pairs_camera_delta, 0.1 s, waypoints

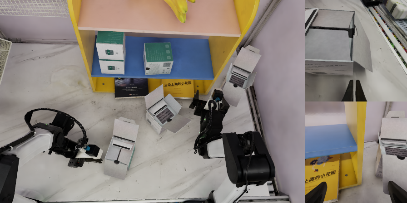R 229 -24 971, 18 -78 59, 97 23 0, 94. L -197 214 870, 76 47 46, -24 85 -47, 0. Camera 950, 8 -42 -90

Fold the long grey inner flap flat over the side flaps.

R: position x=+0 y=+0 z=+0 | L: position x=+14 y=+27 z=+11 rotation rx=+0.5 ry=+2.2 rz=-0.7
